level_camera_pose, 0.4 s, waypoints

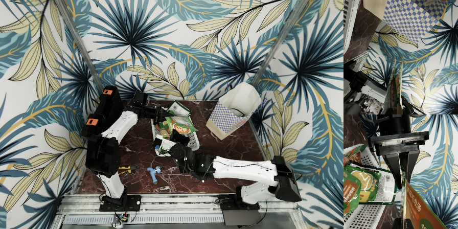R 23 578 355, -23 20 95, 33 -90 27, 3. L 10 606 467, 98 21 -3, 19 -83 52, 9. Camera 880, 2 78 62, 100 -2 0
R506645339477520595533410527003 L503651367598521497519417552009

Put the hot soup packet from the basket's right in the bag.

R507647344469495595524403503000 L502646373599506513503404528003
